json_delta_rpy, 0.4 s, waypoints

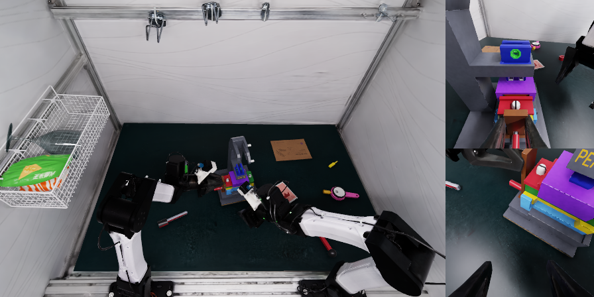R 262 -43 73, 48 50 -72, 71 -70 -1, 65. L 363 56 100, 21 -95 -25, -98 -21 -1, 25. Camera -121 56 877, 64 -1 -77, -1 -100 1

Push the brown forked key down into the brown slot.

{"right": {"position": {"x": 0.0, "y": -0.5, "z": -0.1}, "rotation": {"roll": 0.0, "pitch": 0.3, "yaw": 0.0}}, "left": {"position": {"x": 0.5, "y": 0.5, "z": -9.2}, "rotation": {"roll": 0.3, "pitch": 0.1, "yaw": 0.4}, "grip": 0.23}}
